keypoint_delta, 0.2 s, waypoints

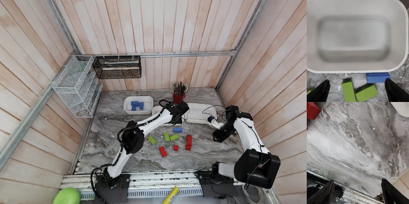R 394 770 339, -4 100 6, 82 0 57, 76. L 104 779 468, 1 91 41, 100 -1 1, 86. Camera 897, -2 78 63, 100 2 0

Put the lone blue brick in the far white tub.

R500500500504500503496500497 L529506474496503501487497496
